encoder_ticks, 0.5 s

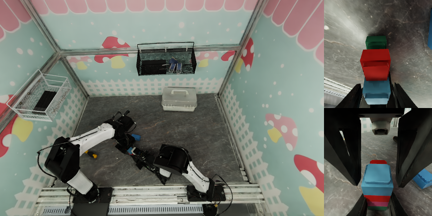R joints 66 129 35 81 10 2, 216 106 37, 55 80 -22, 82 -57 0, 31. L joints -31 98 66 -58 14 -83, 228 120 75, -13 -20 -97, 80 -60 2, 48. Camera -100 -79 898, 62 0 -79, -1 -100 -1
2796,3511,2447,2970,2166,2075,31,1691,3160,2794,1384,2213,1106,48

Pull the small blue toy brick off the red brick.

2796,3511,2446,2970,2169,2076,0,1692,3160,2794,1383,2213,1106,0
